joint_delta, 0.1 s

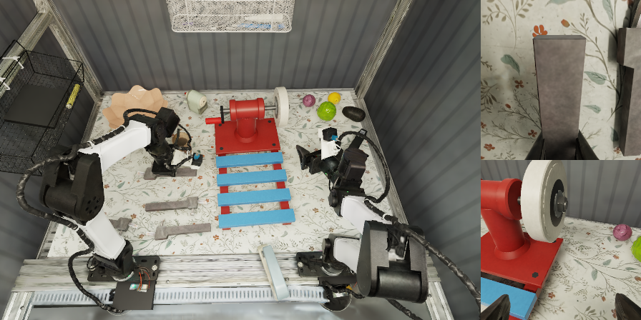R joints -9 62 14 34 -28 -6, 331 -269 161, 91 35 -21, 35 -93 -3, 81. L joints -21 98 70 -58 3 72, 293 182 79, 3 -7 -100, -100 6 -4, 24. Camera -177 -38 863, 54 -1 -84, -2 -100 -1

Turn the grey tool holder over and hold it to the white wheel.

R514522499546417458481 L529439558467559479476
